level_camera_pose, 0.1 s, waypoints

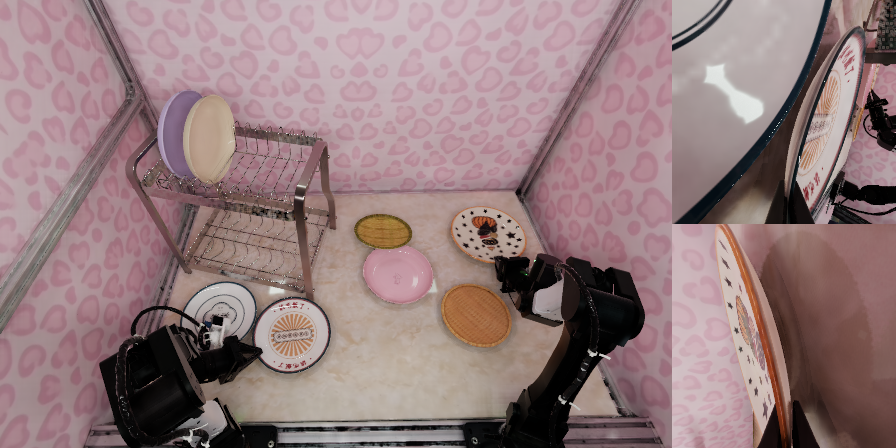R 464 873 573, -12 45 88, 4 89 -45, 6. L -208 868 306, 71 57 41, 50 -82 28, 5. Camera 895, -1 77 64, 100 1 0
R616718393488545588504589455006 L448717327571557541550418528005

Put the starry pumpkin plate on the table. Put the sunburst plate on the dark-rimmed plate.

R616706394489545589504589455000 L447710322570558542550418529000
